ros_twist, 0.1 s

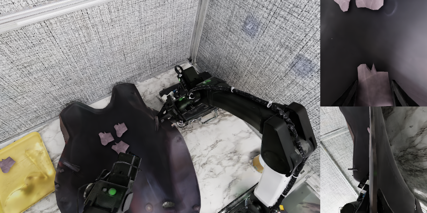R 414 -147 179, 16 87 -47, -47 -35 -81, 11. L 318 107 124, 46 25 -85, -73 -45 -52, 51. Camera 152 -2 752, 46 -27 -85, -51 -86 -1

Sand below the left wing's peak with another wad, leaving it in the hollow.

right_twist: {linear: {x: 0.000, y: 0.000, z: 0.000}, angular: {x: 0.00, y: 0.00, z: 0.00}}
right_gripper: {position: 0.001}
left_twist: {linear: {x: -0.003, y: -0.068, z: -0.100}, angular: {x: -0.17, y: -0.14, z: 0.33}}
left_gripper: {position: 0.010}
